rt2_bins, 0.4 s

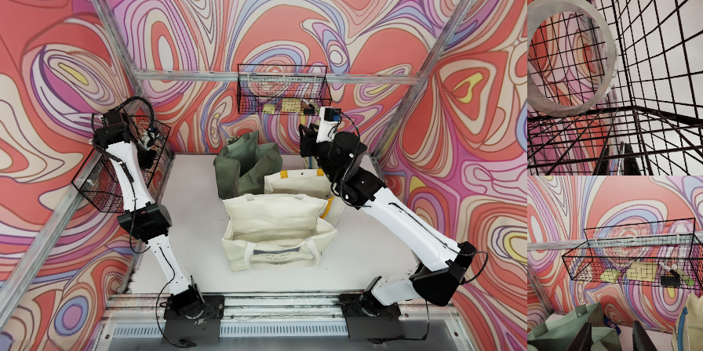R 398 -62 472, 95 30 1, 30 -94 -16, 35. L 429 493 281, 40 12 -91, -22 -95 -23, 10. Camera -119 80 886, 63 -2 -78, -1 -100 1

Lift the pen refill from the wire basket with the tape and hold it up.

0 128 128 128 128 128 128 157 128 128 128 128 127 129 227
